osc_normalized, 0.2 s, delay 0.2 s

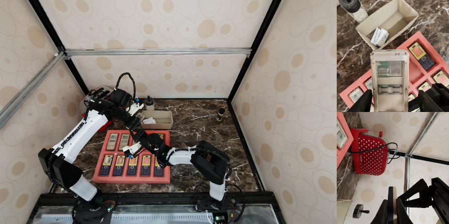R 301 132 218, 63 77 0, -15 13 98, 14. L 341 117 244, 36 -30 -89, -64 -77 0, 64. Camera -129 -55 885, 64 -1 -77, -1 -100 0

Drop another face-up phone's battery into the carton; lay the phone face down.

[0.001, -0.001, -0.002, 0.000, 0.005, -0.001, 1.00, 0.004, 0.001, -0.004, 0.009, -0.005, 0.006, 0.21]
